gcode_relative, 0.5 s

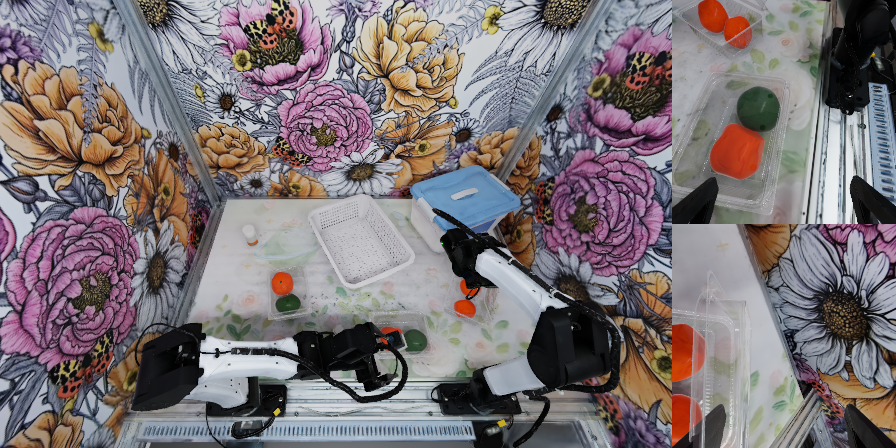R 266 -387 175, 13 -78 -61, -33 -61 72, 80. L 80 -55 129, 17 -77 -62, -98 -20 -1, 93. Camera -120 74 891, 64 0 -77, 0 -100 0

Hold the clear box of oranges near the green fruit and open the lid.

T1 G91 G1 X-18.2 Y-34.2 Z12.1 A-0.1 B0.4 C0.3 S79.4
T2 G91 G1 X0.1 Y0.7 Z-1.3 A0.2 B0.1 C0.1 S93.8
